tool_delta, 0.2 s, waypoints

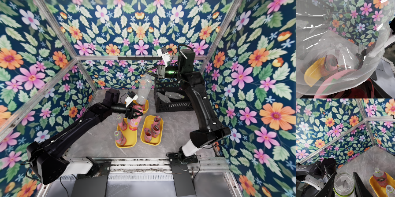R 2 288 423, -97 9 22, 23 51 83, 28. L -52 499 303, 93 36 6, 23 -44 -87, 62. Camera 803, 0 78 63, 100 0 0

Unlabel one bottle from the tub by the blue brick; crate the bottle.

R507506473496508475472 L503518495526513506496
